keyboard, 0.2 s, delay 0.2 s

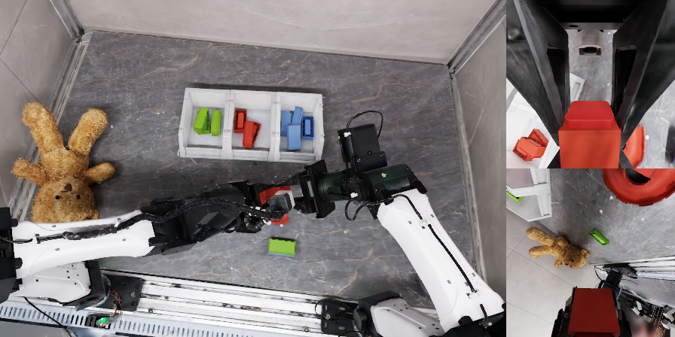R 75 686 240, -78 62 10, 25 45 -86, 31. L 47 706 243, 72 50 48, 26 45 -85, 31. Camera 878, 1 92 39, 100 -2 0

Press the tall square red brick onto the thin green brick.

R> d6 r4 s2 x12 L> a9 r6 s6 z16
